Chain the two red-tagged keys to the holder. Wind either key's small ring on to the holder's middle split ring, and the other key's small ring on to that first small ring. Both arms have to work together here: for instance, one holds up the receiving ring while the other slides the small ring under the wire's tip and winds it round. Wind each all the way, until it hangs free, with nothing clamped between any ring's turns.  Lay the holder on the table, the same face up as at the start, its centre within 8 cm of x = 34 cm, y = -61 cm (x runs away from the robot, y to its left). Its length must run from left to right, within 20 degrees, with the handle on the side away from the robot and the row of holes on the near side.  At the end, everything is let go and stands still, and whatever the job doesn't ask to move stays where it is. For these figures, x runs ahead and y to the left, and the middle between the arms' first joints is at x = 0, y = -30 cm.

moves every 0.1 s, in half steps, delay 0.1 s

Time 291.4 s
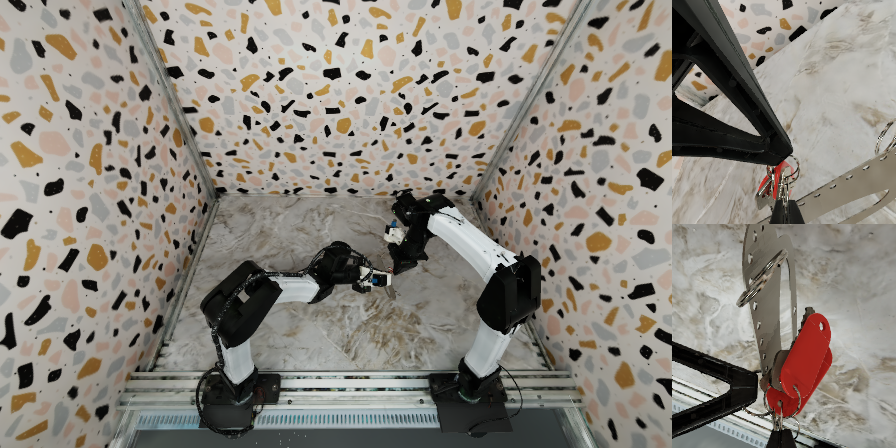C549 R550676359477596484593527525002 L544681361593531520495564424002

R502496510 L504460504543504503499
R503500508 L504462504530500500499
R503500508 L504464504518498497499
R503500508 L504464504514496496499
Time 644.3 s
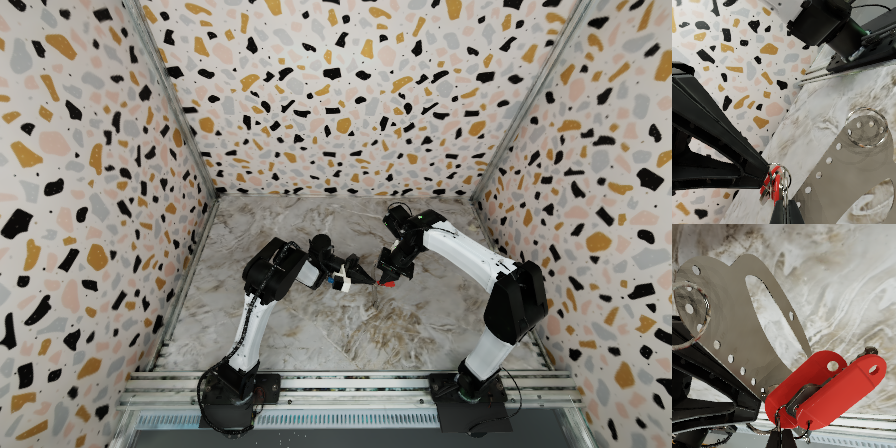C549 R540682354464592487588528462002 L534686355588500453472581448002

R501506493 L508484521507494495500
R501504493 L508482521507492495500
R501504493 L508482521508492494500
R501504493 L508482521508492494500
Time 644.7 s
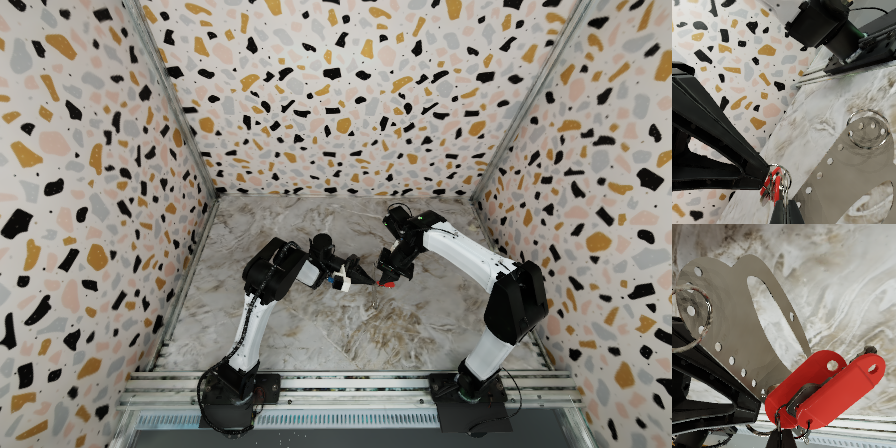C549 R540682354464592487588529461002 L534687355587500451471580447002

R501502493 L510482519508492494500
R501504493 L508484518507492495500
R499508492 L508488515505492497500
R499508492 L507490514505492497499
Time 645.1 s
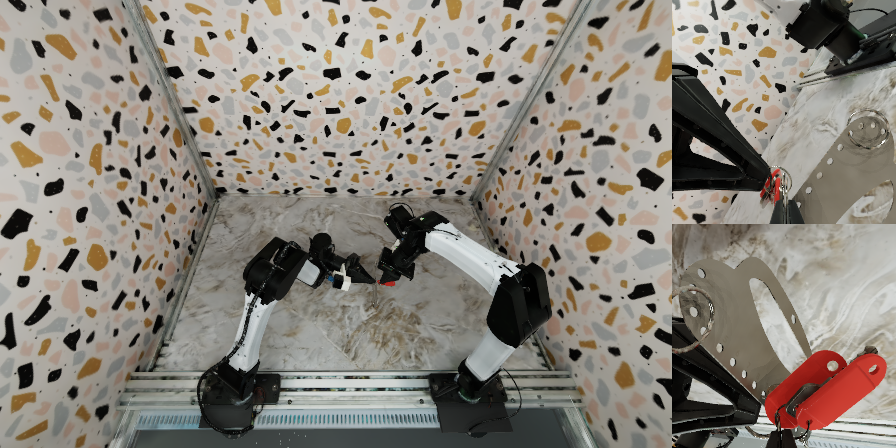C549 R540682355464593490587530462002 L535686355587500451471581449002

R499508492 L508490512505492497499
R499508492 L506490511505492497499
R499506492 L506490511505492497499
R498508490 L505486512504494498499
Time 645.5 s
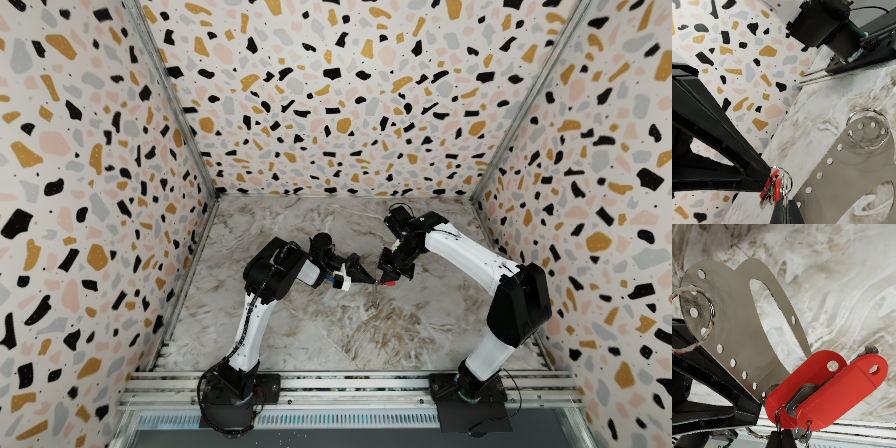C549 R540682355464593490587530462002 L535686356587500451472581449002

R498510487 L507484514504494498499
R495510485494500500499 L507480514
R493510481493500502499 L508476512504496498499
R493508481493498502499 L506472511507496495499
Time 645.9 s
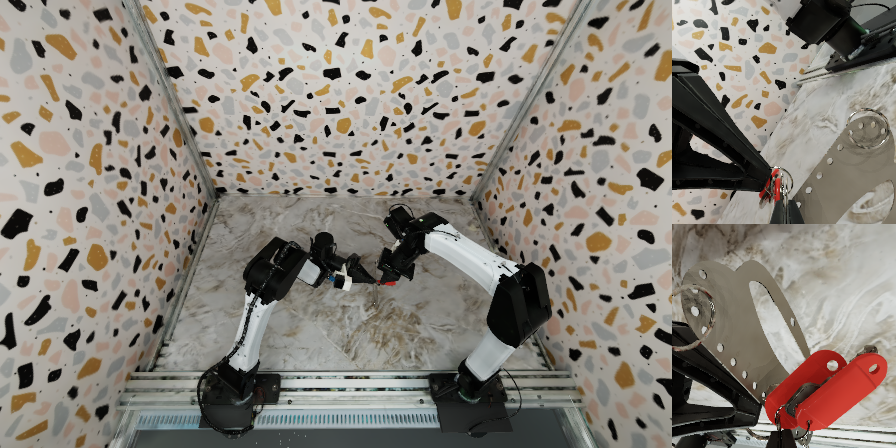C549 R541683355465593492587529461002 L535687356588500452471580447002

R492504479493498502499 L505470510508496494499
R492504479490496502499 L505470510508496494499
R492504479490496502499 L505470510510496495499
R492506479490496502499 L505472510511496494499
